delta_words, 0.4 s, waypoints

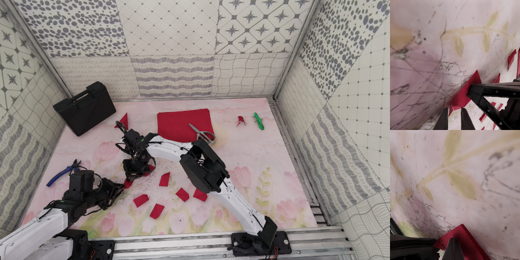R -277 778 350, -55 78 -31, 69 63 35, 0. L -298 773 308, 39 73 56, 39 -68 61, 15. Camera 794, 0 79 62, 100 0 0

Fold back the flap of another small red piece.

R right 14 down 26 near 5 tipnear 2 tipright 5 L right 6 up 24 away 20 tipaway 2 open 1
